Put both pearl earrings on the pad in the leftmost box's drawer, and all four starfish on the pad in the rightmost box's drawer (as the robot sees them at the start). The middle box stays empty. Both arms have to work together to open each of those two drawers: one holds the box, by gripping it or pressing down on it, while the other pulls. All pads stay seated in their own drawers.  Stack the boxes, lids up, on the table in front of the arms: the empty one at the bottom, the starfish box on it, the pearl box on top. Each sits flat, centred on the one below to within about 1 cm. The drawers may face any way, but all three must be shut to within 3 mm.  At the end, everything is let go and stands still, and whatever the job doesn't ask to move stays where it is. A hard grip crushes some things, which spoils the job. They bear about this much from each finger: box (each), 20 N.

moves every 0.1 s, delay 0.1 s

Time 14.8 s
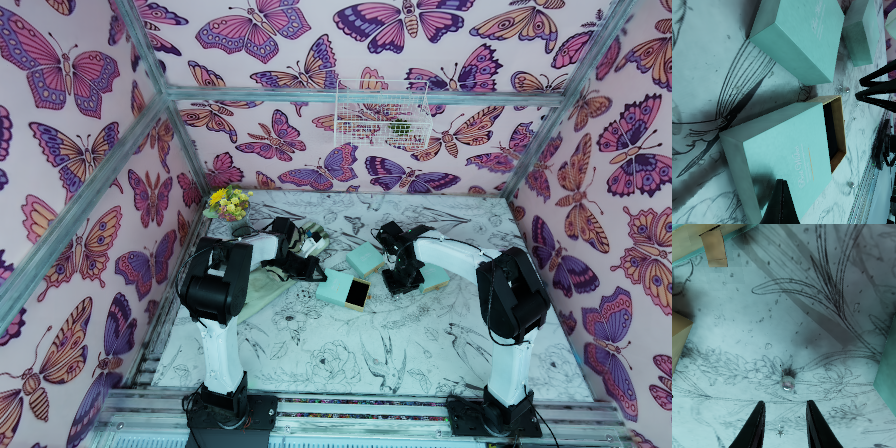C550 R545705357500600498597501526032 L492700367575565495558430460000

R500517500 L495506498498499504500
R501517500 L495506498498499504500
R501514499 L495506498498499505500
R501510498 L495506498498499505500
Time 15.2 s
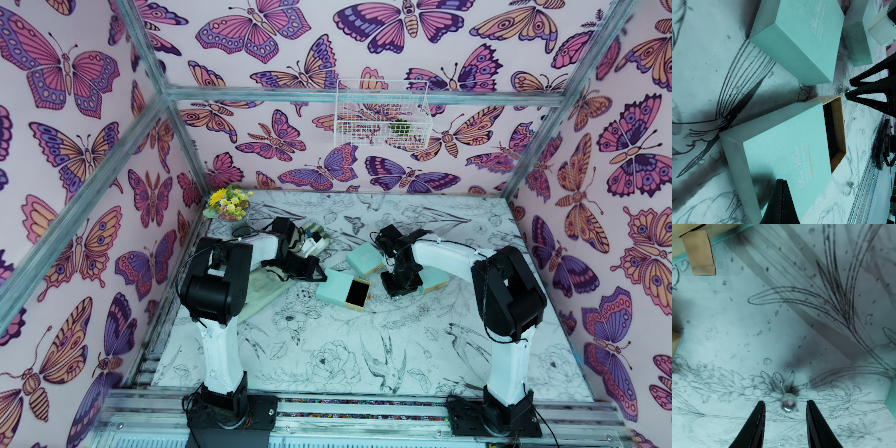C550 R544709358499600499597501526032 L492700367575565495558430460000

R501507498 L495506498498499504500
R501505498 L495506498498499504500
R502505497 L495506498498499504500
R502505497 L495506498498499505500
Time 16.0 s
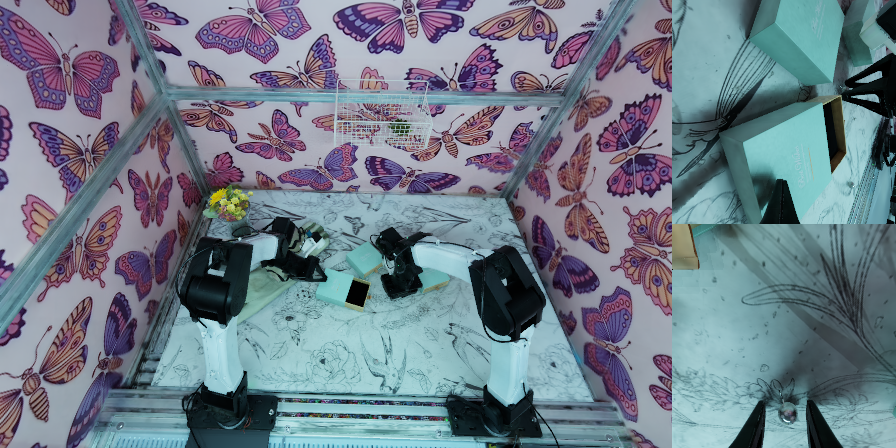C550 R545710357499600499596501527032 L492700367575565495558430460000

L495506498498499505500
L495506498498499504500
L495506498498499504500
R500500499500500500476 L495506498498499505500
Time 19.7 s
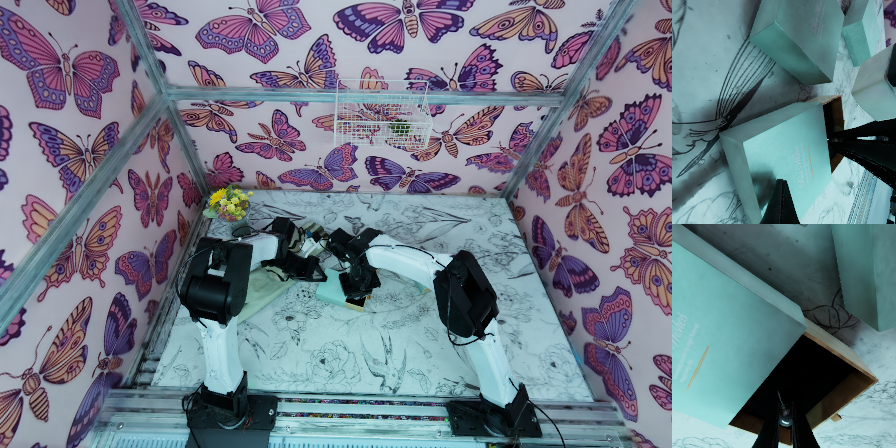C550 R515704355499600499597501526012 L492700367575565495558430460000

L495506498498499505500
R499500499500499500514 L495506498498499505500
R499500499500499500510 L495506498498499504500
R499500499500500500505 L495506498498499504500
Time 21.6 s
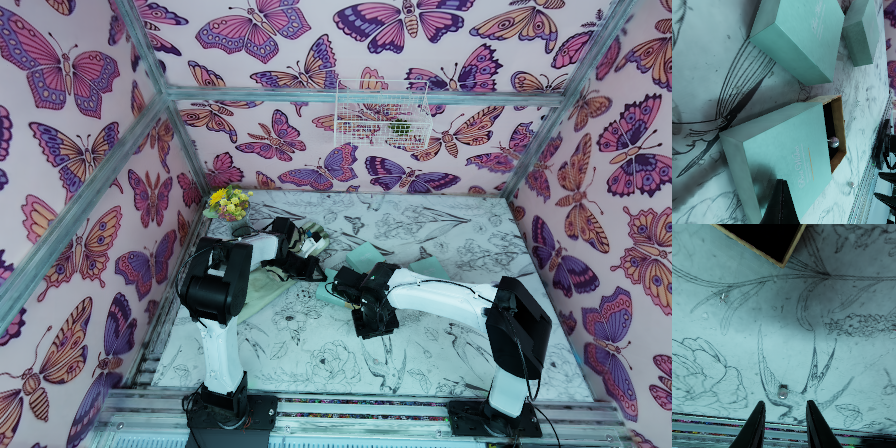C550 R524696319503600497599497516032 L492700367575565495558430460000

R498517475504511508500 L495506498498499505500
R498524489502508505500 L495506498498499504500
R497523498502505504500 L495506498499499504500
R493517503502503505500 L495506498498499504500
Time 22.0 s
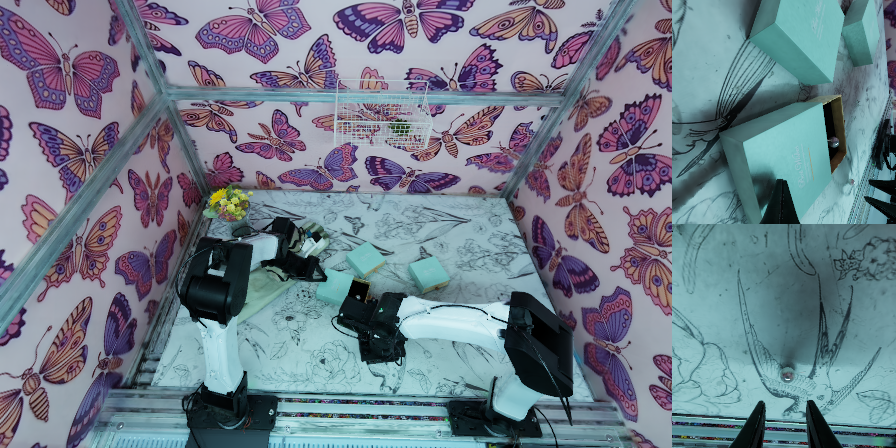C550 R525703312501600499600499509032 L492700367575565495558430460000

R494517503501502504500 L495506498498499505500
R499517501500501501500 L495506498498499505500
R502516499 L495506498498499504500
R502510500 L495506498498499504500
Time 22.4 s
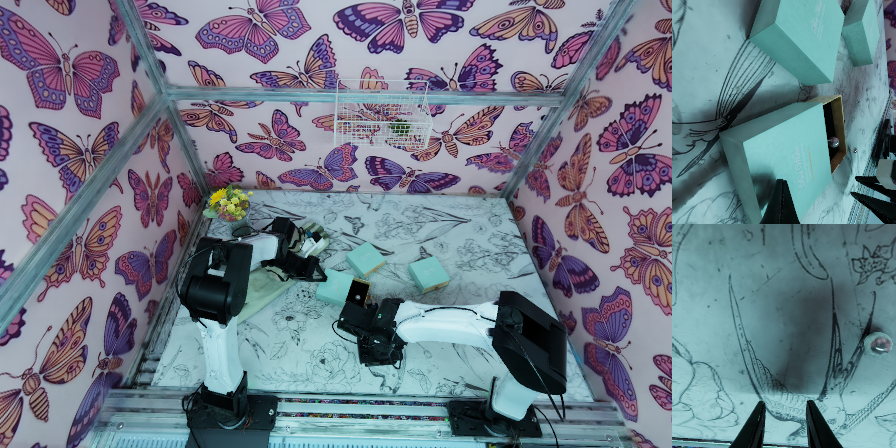C550 R525709312500600499600500508032 L492700367575565495558430460000

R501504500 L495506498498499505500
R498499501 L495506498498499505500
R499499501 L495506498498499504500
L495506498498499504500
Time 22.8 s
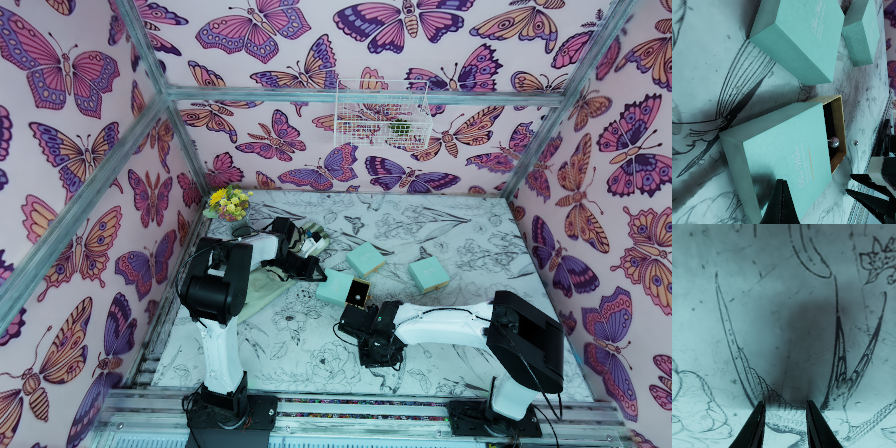C550 R525710312499600500600501508032 L492700367575565495558430460000

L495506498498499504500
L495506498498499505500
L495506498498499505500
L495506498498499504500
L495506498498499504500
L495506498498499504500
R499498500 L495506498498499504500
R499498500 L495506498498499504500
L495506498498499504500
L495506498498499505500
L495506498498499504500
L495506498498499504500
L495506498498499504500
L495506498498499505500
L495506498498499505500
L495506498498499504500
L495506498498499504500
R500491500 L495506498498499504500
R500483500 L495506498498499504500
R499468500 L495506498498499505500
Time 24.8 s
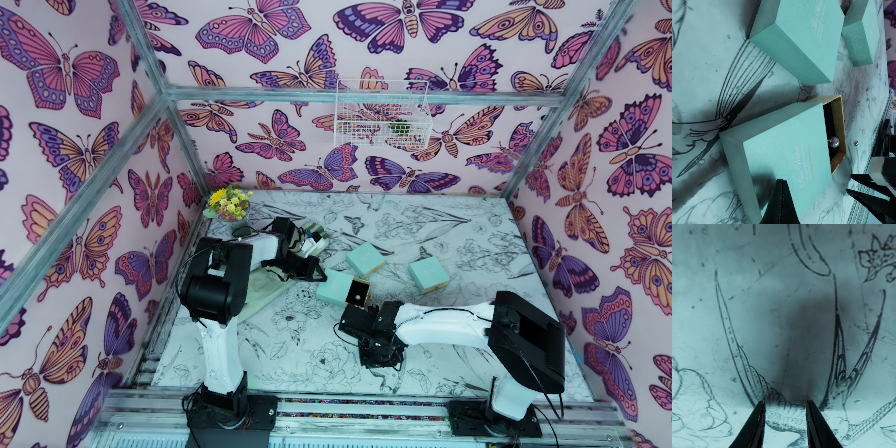C550 R526709311499600499600501507032 L492700367575565495558430460000

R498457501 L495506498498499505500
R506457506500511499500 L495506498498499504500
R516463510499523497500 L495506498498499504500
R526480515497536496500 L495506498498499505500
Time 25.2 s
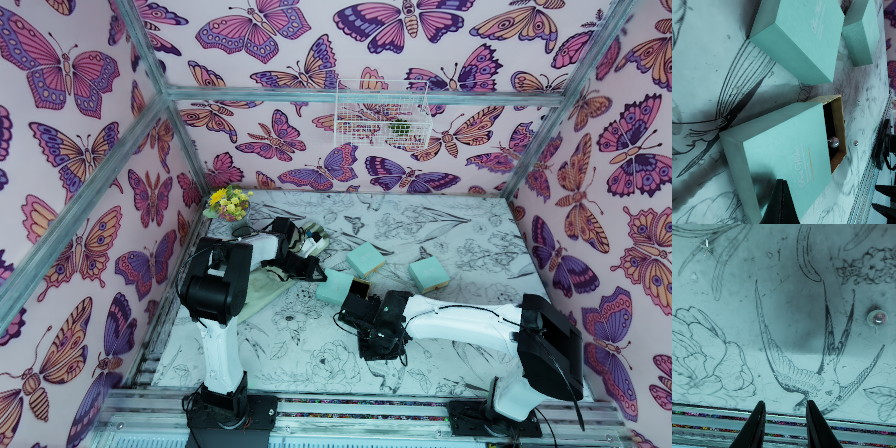C550 R524695313496600501600504500032 L492700367575565495558430460000

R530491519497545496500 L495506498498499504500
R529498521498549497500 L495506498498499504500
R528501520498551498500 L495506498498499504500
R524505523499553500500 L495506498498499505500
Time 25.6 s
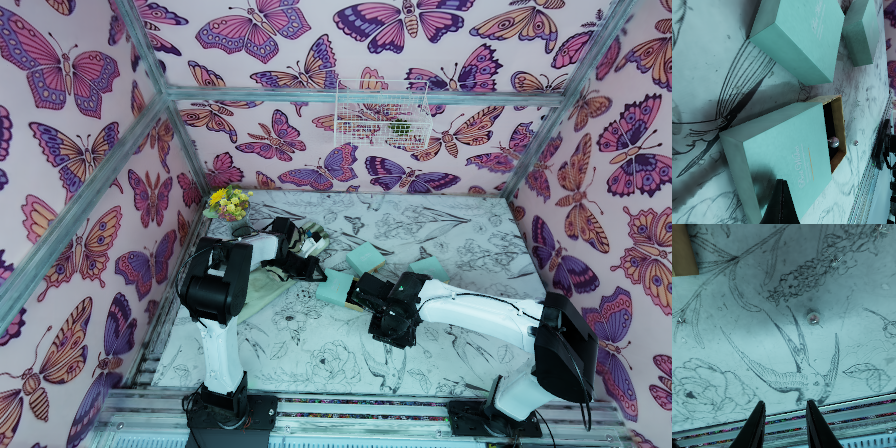C550 R533692321498600501589503455032 L492700367575565495558430460000

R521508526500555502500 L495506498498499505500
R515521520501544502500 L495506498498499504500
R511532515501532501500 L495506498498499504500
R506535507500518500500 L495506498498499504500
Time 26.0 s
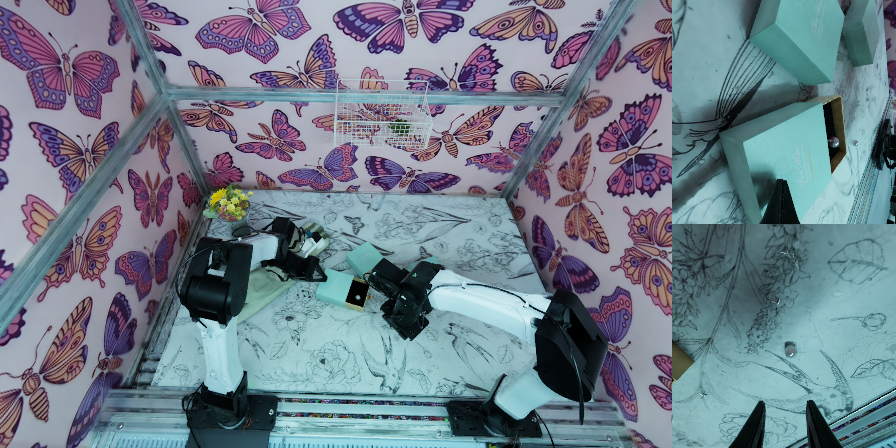C550 R540696326498600501559502419032 L492700367575565495558430460000

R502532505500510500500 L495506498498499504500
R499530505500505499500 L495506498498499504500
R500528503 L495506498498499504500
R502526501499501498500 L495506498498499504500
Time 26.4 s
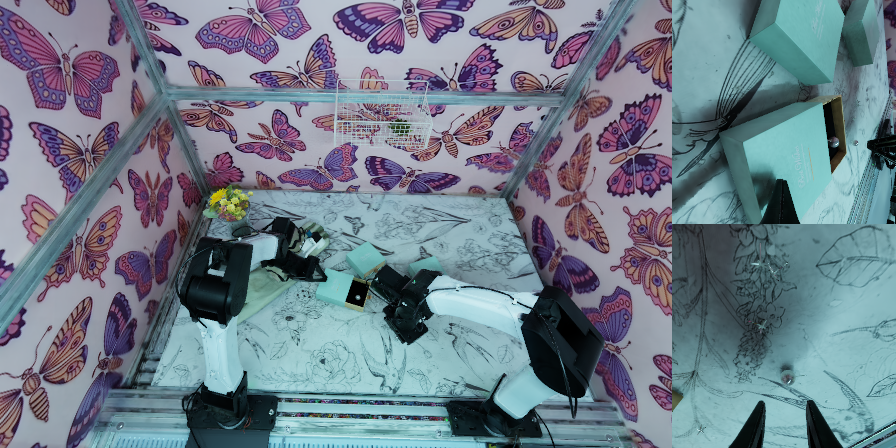C550 R540704327497600502553503415032 L492700367575565495558430460000

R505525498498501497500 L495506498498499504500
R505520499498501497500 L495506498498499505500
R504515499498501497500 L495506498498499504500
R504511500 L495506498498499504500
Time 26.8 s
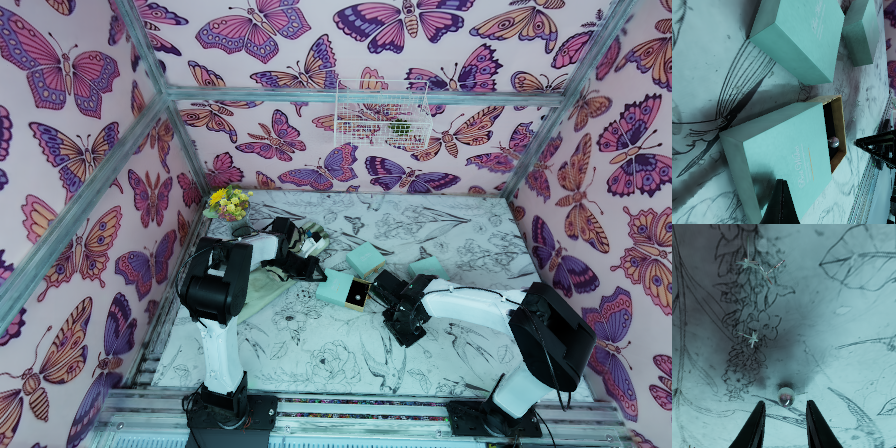C550 R540707327498600501553502415032 L492700367575565495558430460000

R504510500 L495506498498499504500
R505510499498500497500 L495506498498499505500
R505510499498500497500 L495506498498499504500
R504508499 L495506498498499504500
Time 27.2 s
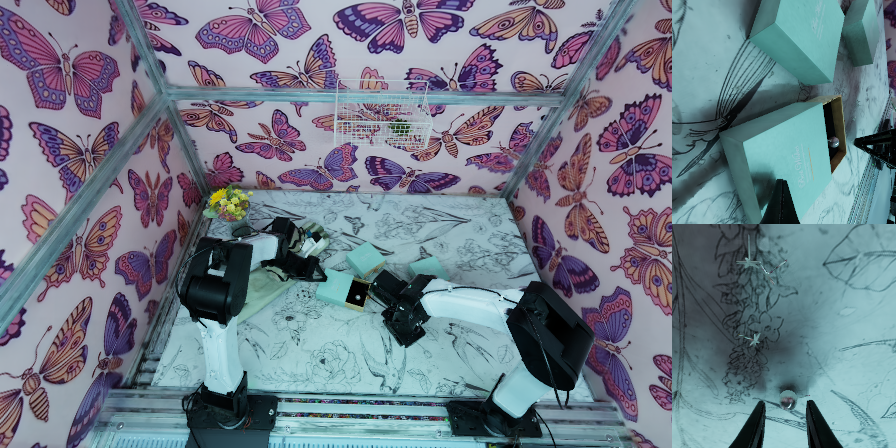C550 R541709327499600501552501415032 L492700367575565495558430460000

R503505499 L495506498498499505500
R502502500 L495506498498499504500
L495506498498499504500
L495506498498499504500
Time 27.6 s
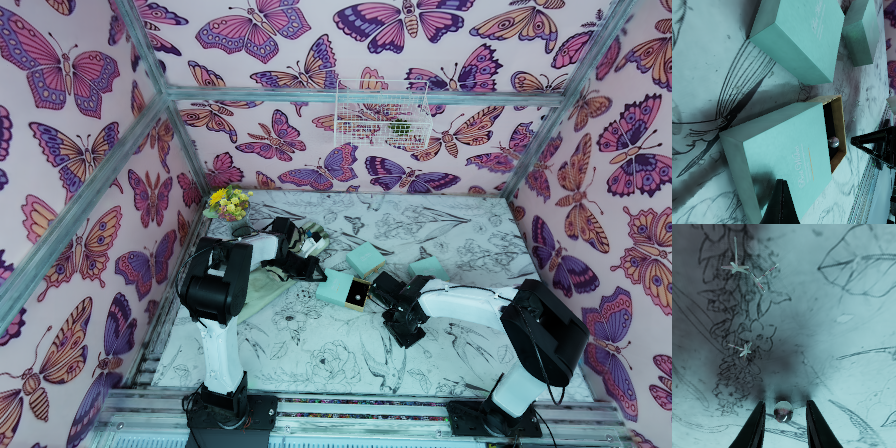C550 R541710327500600500552500415032 L492700367575565495558430460000

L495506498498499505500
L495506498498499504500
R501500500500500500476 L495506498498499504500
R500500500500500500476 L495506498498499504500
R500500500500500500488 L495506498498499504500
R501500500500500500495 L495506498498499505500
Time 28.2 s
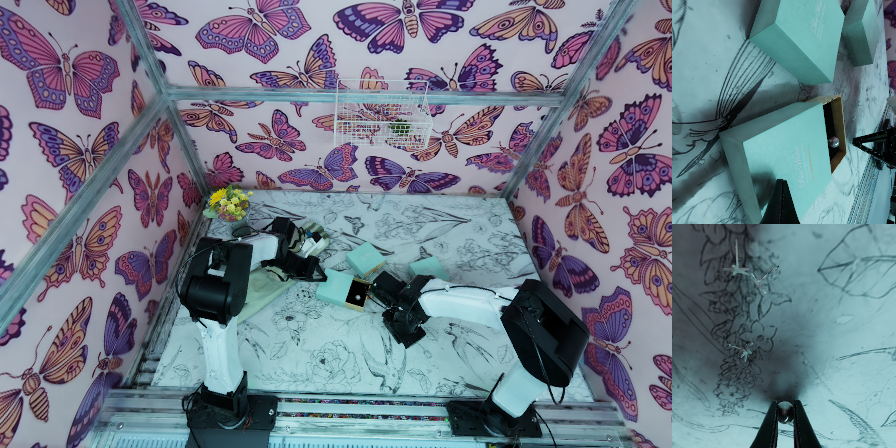C550 R541710327500600500552500414014 L492700367575565495558430460000

R501501500500500500495 L495506498498499505500
R501501500500500500495 L495506498498499504500
L495506498498499504500
L495506498498499505500
R501493500 L495506498498499504500
R500485500 L495506498498499504500
R500469500 L495506498498499505500
R500455500 L495506498498499504500
R492448511501500502500 L495506498498499504500
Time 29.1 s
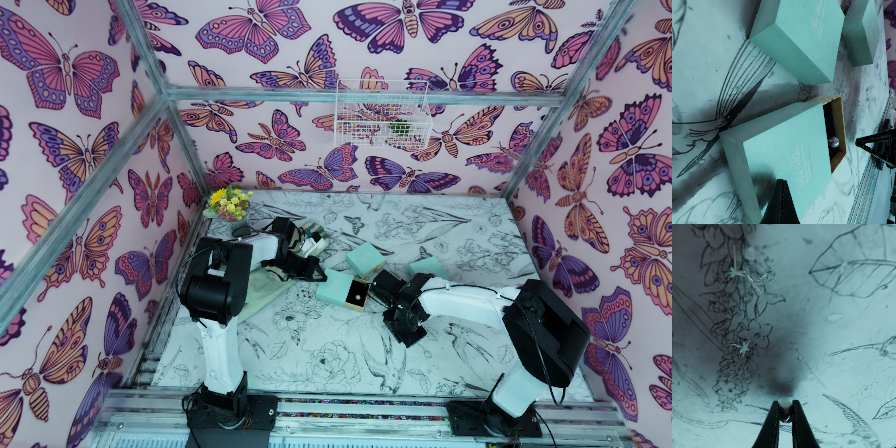C550 R541705327501600499552498414012 L492700367575565495558430460000

R486450518500501503500 L495506498498499504500
R477468531496502504504 L495506498498499504500
R470485539492503505500 L495506498498499505500
R464498544490503505500 L495506498498499504500
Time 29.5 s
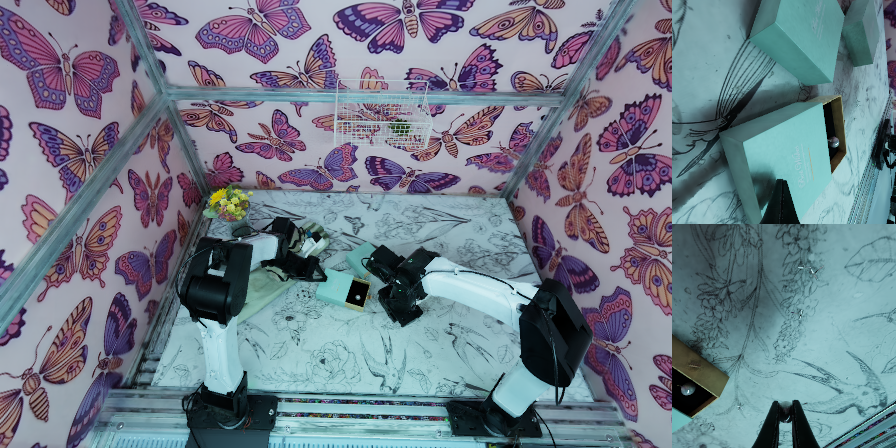C550 R534693339496600501549503413012 L492700367575565495558430460000

R460499545489502507500 L495506498498499504500
R455495548494502510500 L495506498498499504500
R454493551497502512500 L495506498498499504500
R468504534497501509500 L495506498498499504500
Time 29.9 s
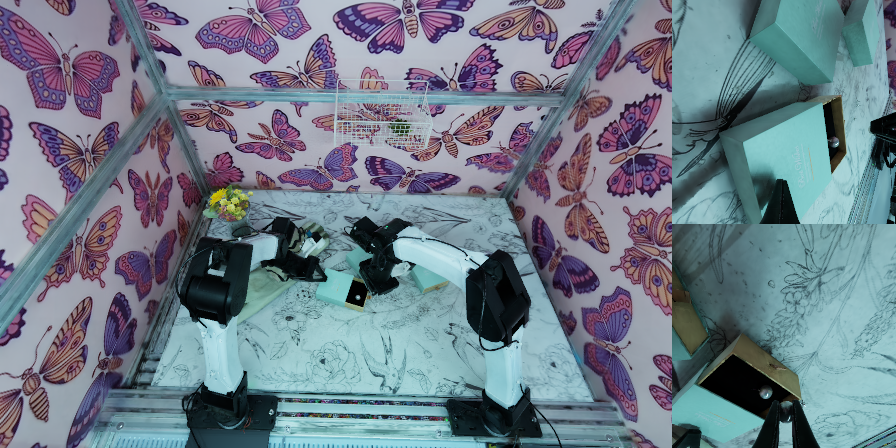C550 R521695358488599496545502411012 L492700367575565495558430460000

R480514518497500505500 L495506498498499505500
R492519502496500502500 L495506498498499505500
R493516499498499502500 L495506498498499504500
R494513498498499503500 L495506498498499504500
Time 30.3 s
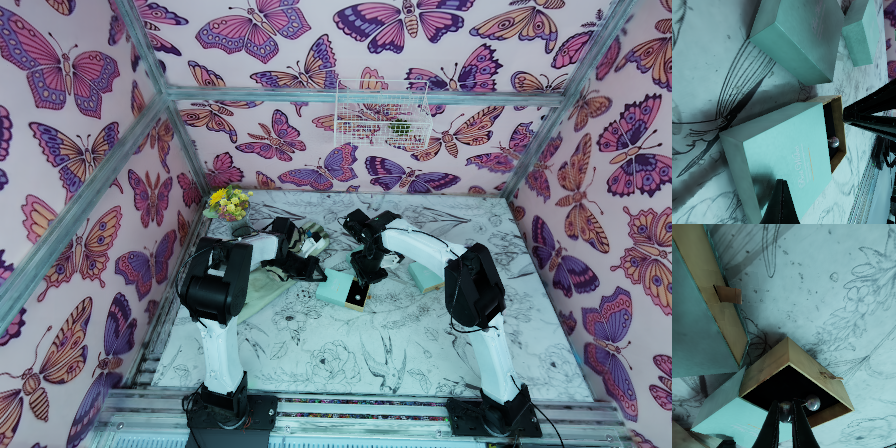C550 R518700363486599494544501410012 L492700367575565495558430460000

R497514496498499502500 L495506498498499504500
R496510496 L495506498498499504500
R496507497 L495506498498499505500
R495503499 L495506498498499504500
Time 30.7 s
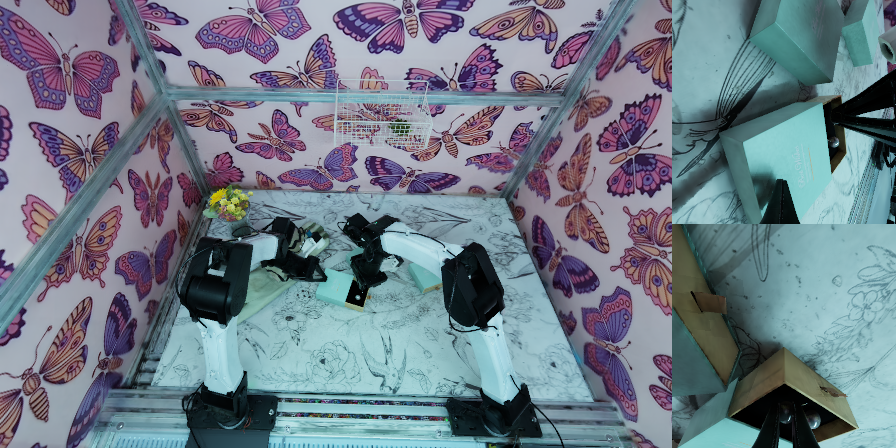C550 R518703362486599493545500410012 L492700367575565495558430460000

R495501499 L495506498498499504500
R496501498 L495506498498499504500
R496501498 L495506498498499504500
R496501498 L495506498498499504500
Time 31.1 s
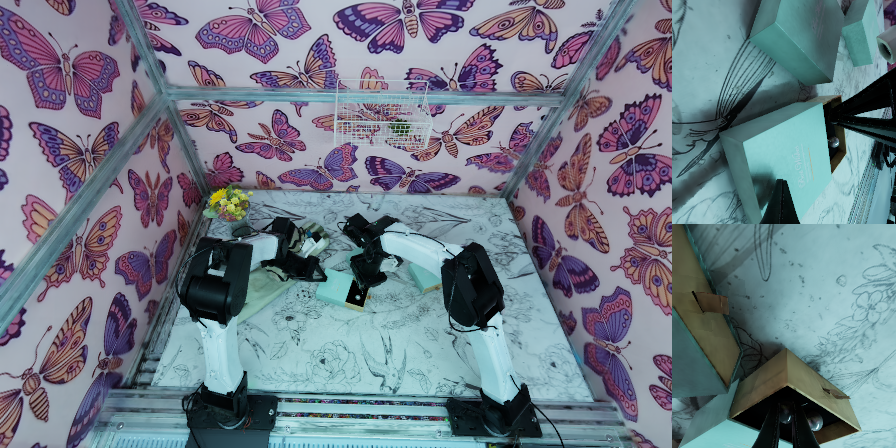C550 R518703363485599493545501411012 L492700367575565495558430460000

R498501499 L495506498498499505500
R498501499 L495506498498499504500
L495506498498499504500
L495506498498499504500
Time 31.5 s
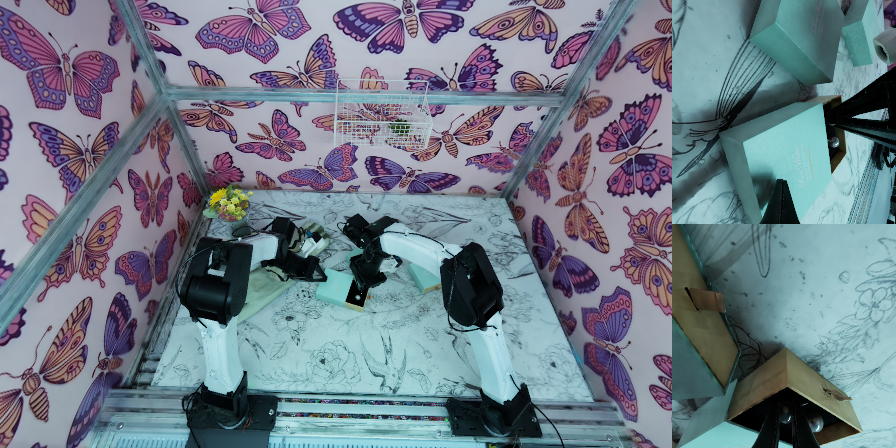C550 R518704362485599492545500411012 L492700367575565495558430460000

L495506498498499504500
R500499500500500500514 L495506498498499504500
R500499500500500500510 L495506498498499504500
R500499500500500500506 L495506498498499504500
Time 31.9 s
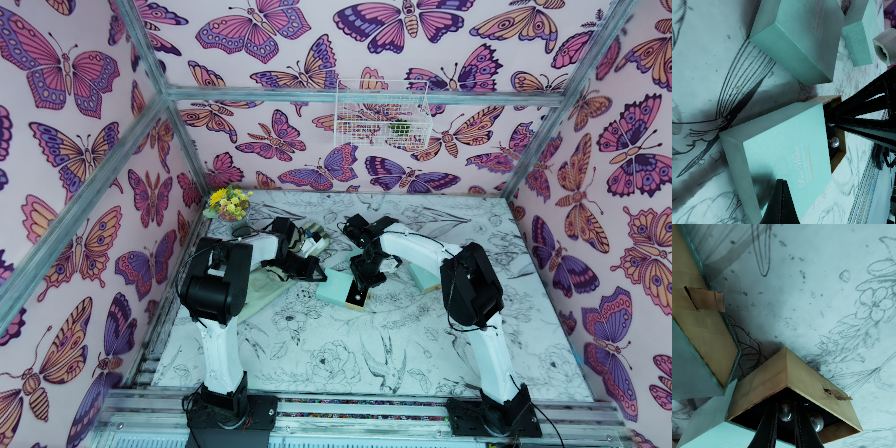C550 R518704362485599492545500411023 L492700367575565495558430460000

L495506498498499504500
L495506498498499504500
L495506498498499504500
L495506498498499504500
R500490501 L495506498498499504500
R501481501 L495506498498499504500
R503471500504492502524 L495506498498499504500
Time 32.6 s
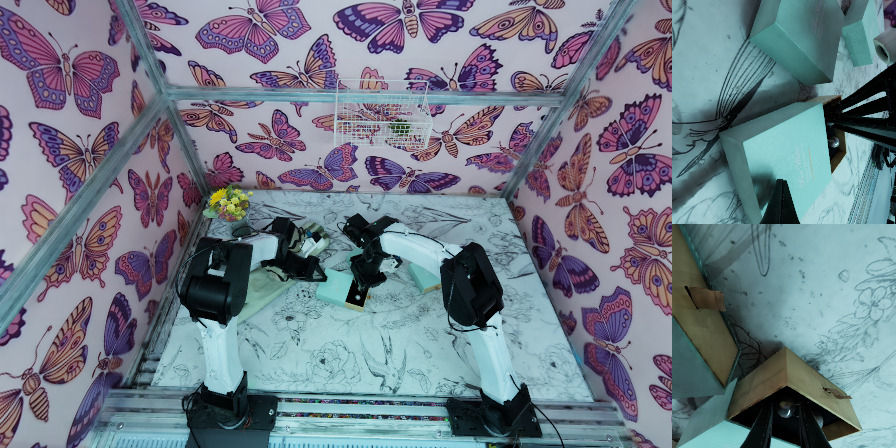C550 R517702362485599493545500411022 L492700367575565495558430460000

R507466498508483505524 L495506498498499505500
R510469495513472508513 L495506498498499504500
R510469496518464512500 L495506498498499504500
R507474500522459515500 L495506498498499505500
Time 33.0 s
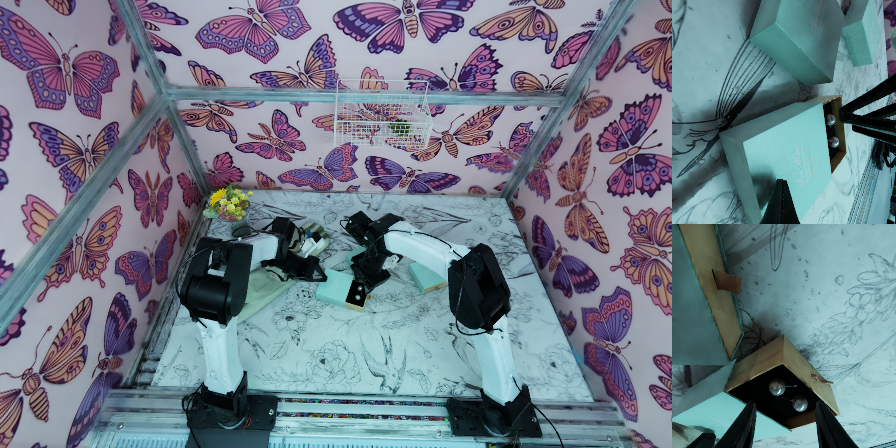C550 R520698359482598494563507422046 L492700367575565495558430460000

R503481503524456517500 L495506498498499505500
R501485505526454517500 L495506498498499504500
R499486506527454517500 L495506498498499504500
R498484506530453516500 L495506498498499504500
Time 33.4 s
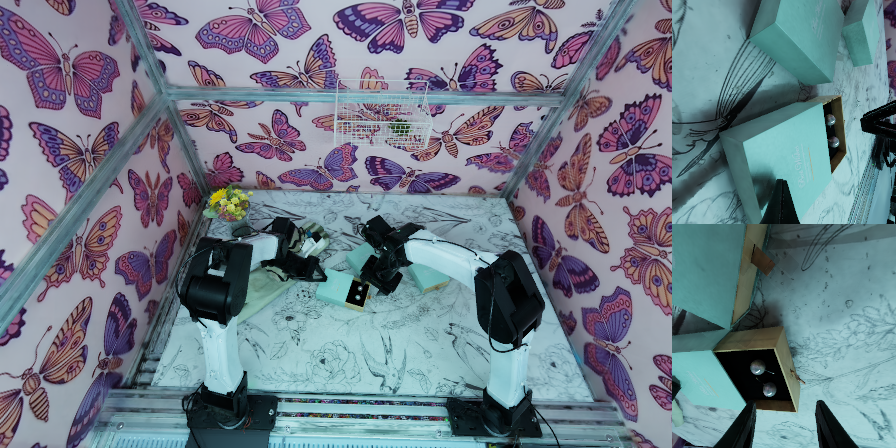C550 R525697356472596500587526457046 L492700367575565495558430460000

R496482507532453516500 L495506498498499504500
R496481506534453515500 L495506498498499504500
R496481507536454515500 L495506498498499504500
R495480508539453514500 L495506498498499504500
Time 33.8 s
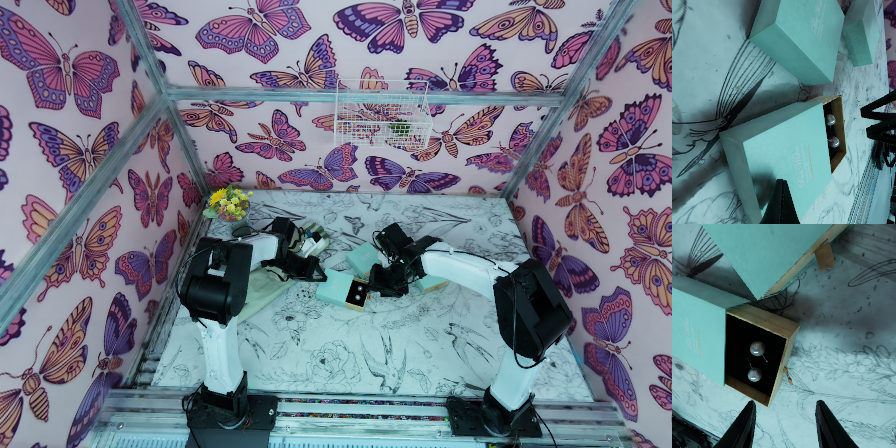C550 R527698354459591507591540506046 L492700367575565495558430460000

R493478510543451514500 L495506498498499504500
R490475511547450513500 L495506498498499504500
R489473510550450513500 L495506498498499504500
R489473510551452513500 L495506498498499505500
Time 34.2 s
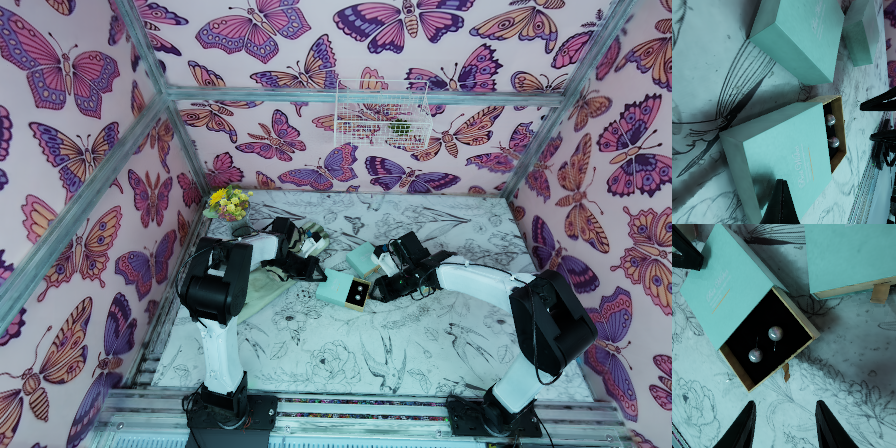C550 R528697353447584515573536558046 L492700367575565495558430460000

R489473510552453513500 L495506498498499504500
R491481512546462512500 L495506498498499504500
R493489512539470511500 L495506498498499504500
R490501510528480509500 L495506498498499504500
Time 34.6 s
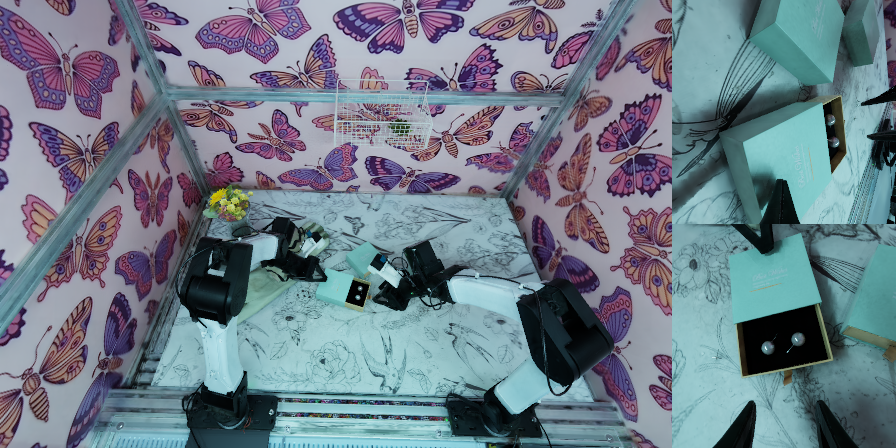C550 R529698354435573521542512590046 L492700367575565495558430460000

R487513508519487507500 L495506498498499504500
R486521504510492505500 L495506498498499505500
R488524500504495503500 L495506498498499504500
R489509501504496504500 L495506498498499504500
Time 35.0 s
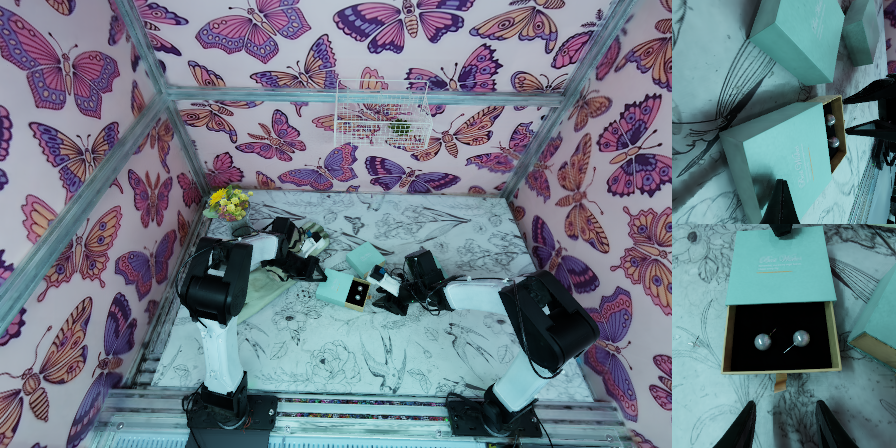C550 R528708354433572521534504594046 L492700367575565495558430460000

R489497502505497505500 L495506498498499504500
R491490503505498505500 L495506498498499504500
R493490502504498505500 L495506498498499504500
R494491500503498505500 L495506498498499504500
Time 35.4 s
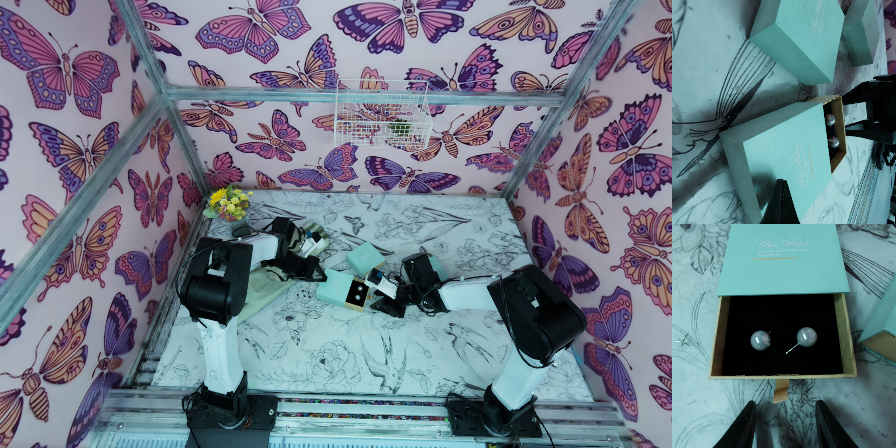C550 R527709355433571521533503594046 L492700367575565495558430460000

R494492500503498505500 L495506498498499504500
R495493500503498504500 L495506498498499504500
R496493500502499503500 L495506498498499504500
R497494500 L495506498498499504500
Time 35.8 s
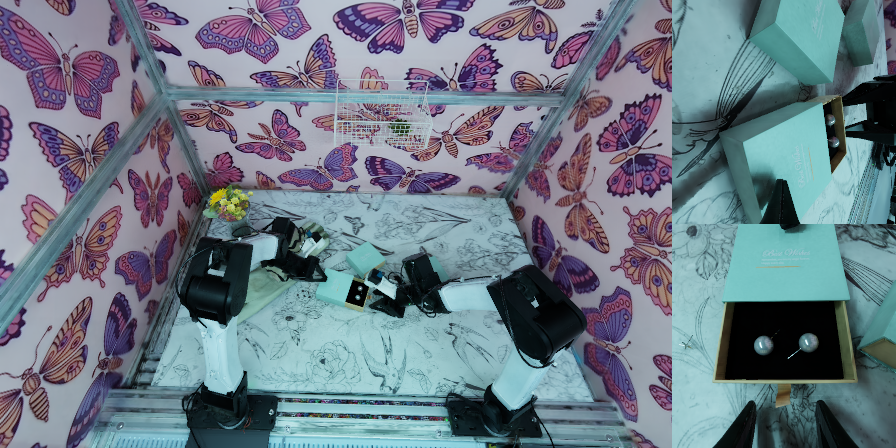C550 R526708355430568522532502595046 L492700367575565495558430460000

R498496500 L495506498498499504500
R499497500 L495506498498499504500
R500497501 L495506498498499504500
R500497501 L495506498498499504500
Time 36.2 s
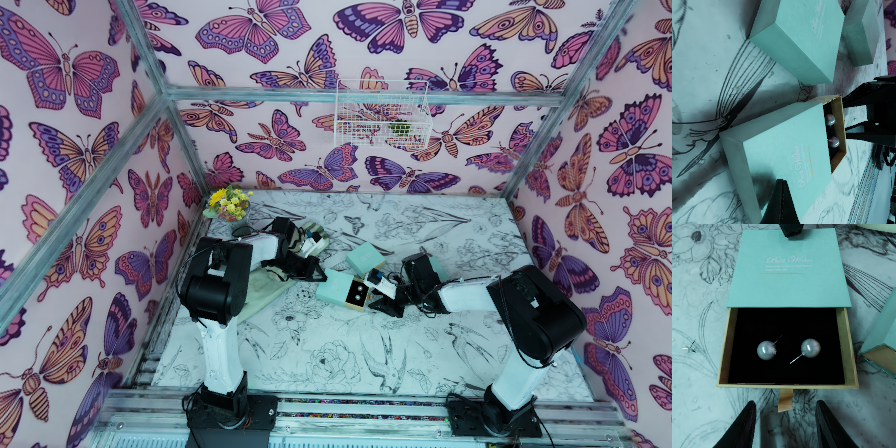C550 R525708355430568522531502595046 L492700367575565495558430460000

R500498500 L495506498498499504500
L495506498498499504500
L495506498498499504500
L495506498498499504500
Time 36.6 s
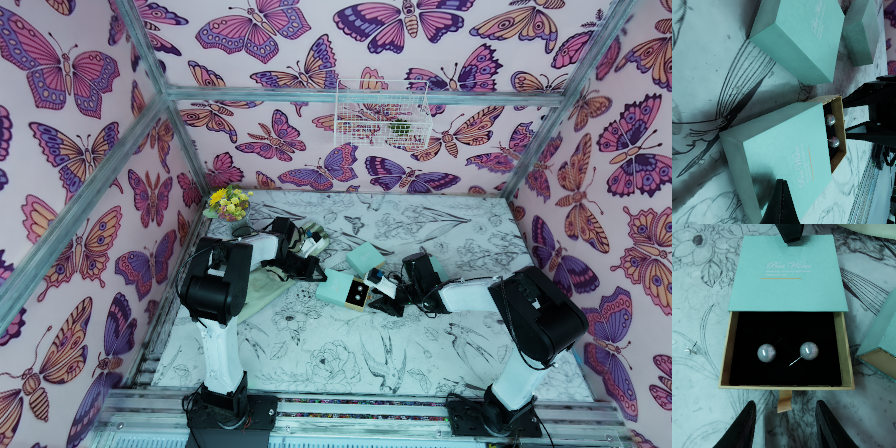C550 R525707355429567522531501595046 L492700367575565495558430460000

L495506498498499504500
R498503501 L494509498498499504500
R495506502 L492512498498499504500
R490505504 L492512498498499504500
R487505507 L492512498498499504500
R485504510 L492512498498499505500
R484502513 L493512498498499505500
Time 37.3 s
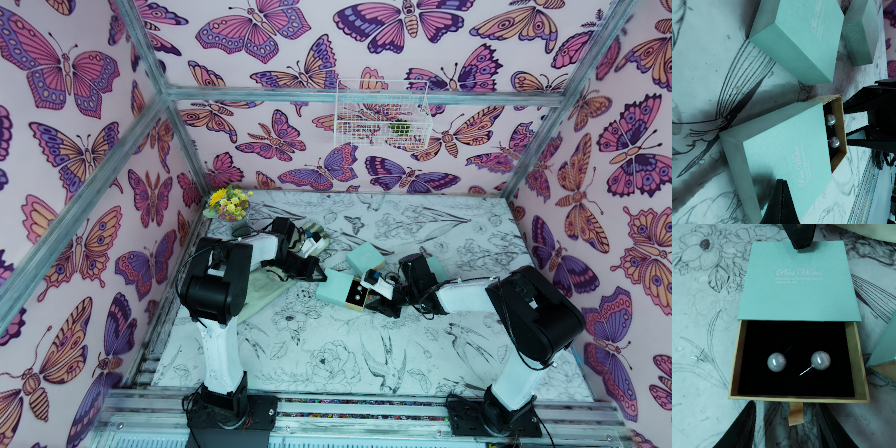C550 R521707354429567520530502595046 L492700367576565495558430459000

R482500513 L492512498498499505500
R482500513 L492512498498499505500
R484503512500502498500 L493512498498499505500
R488505511499503497500 L493512498498499505500
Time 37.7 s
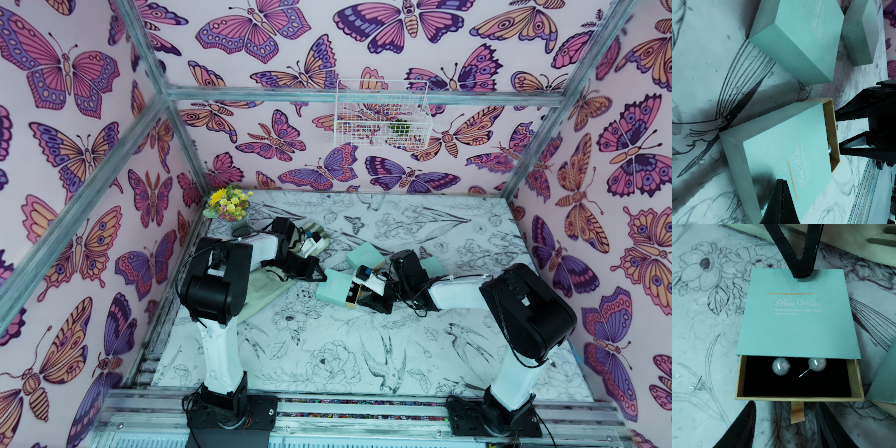C550 R515704357427565521529501596046 L492700367576565495558430459000

R491508509498503497500 L492512498498499505500
R492509508498503497500 L492512498498499505500
R492509508499502497500 L492512498498499505500
R492509509499502497500 L493512498498499505500
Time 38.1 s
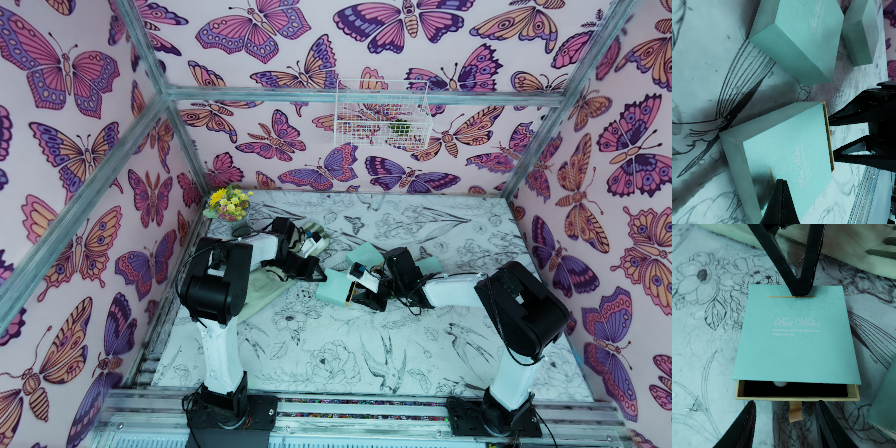C550 R512704358428566521529501596046 L492700367576565495558430459000

R491509509499502497500 L493512498498499505500
R491509509499502497500 L492512498498499505500
R492509508499502497500 L492512498498499505500
R491509508499502497500 L493512498498499505500
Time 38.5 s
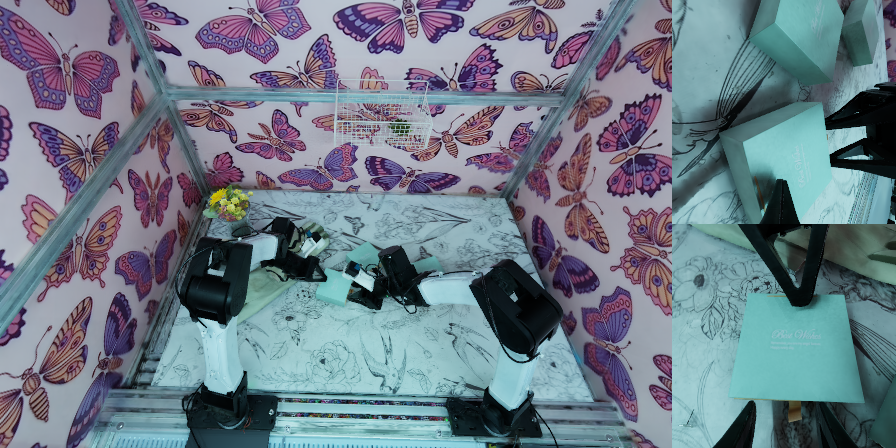C550 R510704359428566521530501595046 L492700367576565495558430459000

R492508508 L493512498498499505500
R492506507 L493512498498499505500
R493504507 L494512498498499505500
R493503507 L494512498498500505500
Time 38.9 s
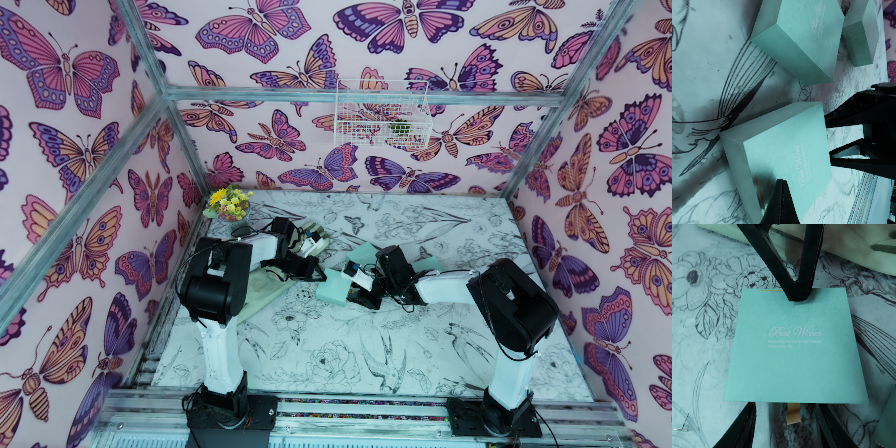C550 R510705359430568521531503595046 L492700367576565495558429460000

R493503507 L494512498498500505500
R493503507 L494512498498499505500
R493502506 L494512498498499505500
R494499505 L495512498498500505500
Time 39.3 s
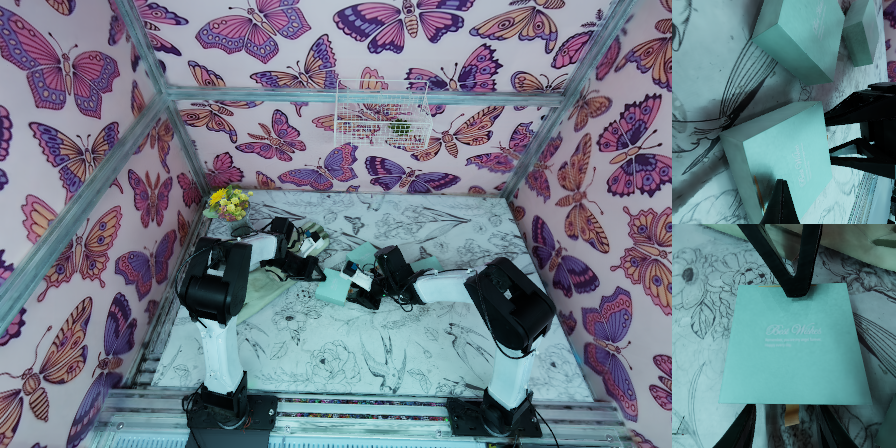C550 R509707359431569520531503595046 L491700367576565496558430460000

R495496505503500502500 L495512498498500505500
R495495504503500502500 L496512497498500505500
R495495504502500502500 L496512497498500505500
R495495504502500502500 L496512497498500505500
R501494501502500502500 L496512497498500505500
R507494499502500502500 L496512497498500505500
R511485497502500502500 L496504497498500505500
R516475495502500502500 L496496497498500505500
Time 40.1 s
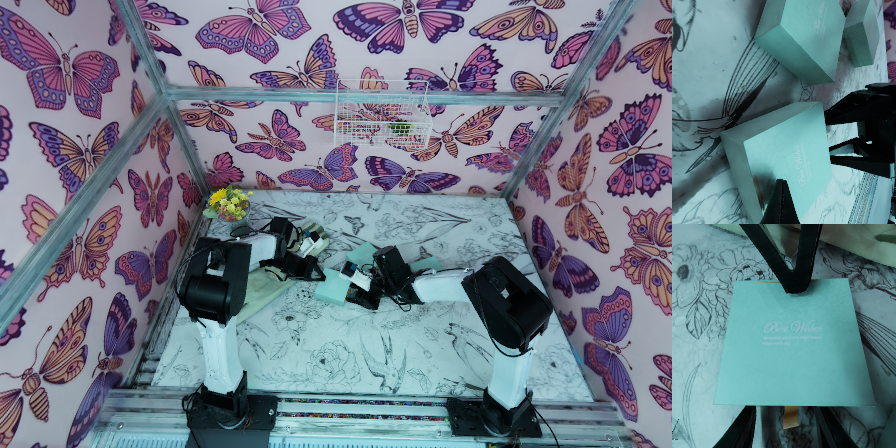C550 R509707360431569521531502595046 L491700367576565496559430460000

R525462494501502501500 L500481498498500505500
R532456491499503500500 L503465499498500504500
R551469491496511497484 L524464504
R566489489491518493484 L545463511502501499500
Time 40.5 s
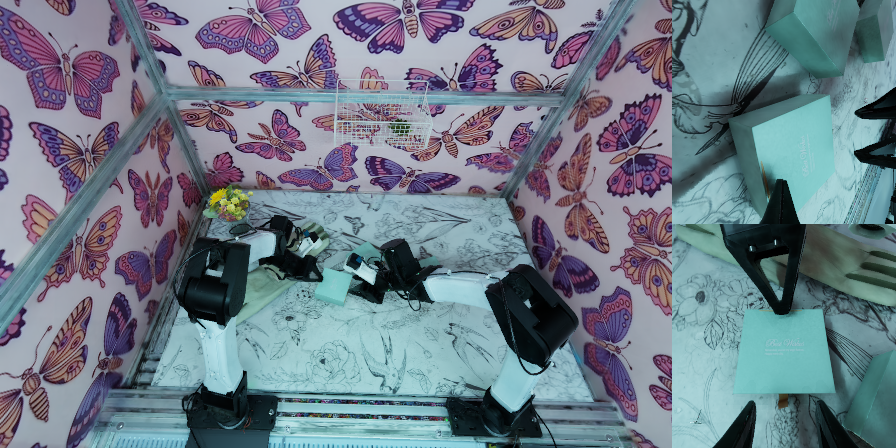C550 R513691361428564528534497594039 L489699366570571493565433464000

R583510485485526488492 L569467518504503496500
R592519486482533486500 L581472522504502494500
R597520486482536485500 L583480527502499494500
R597518485483537485500 L583488527499496495500
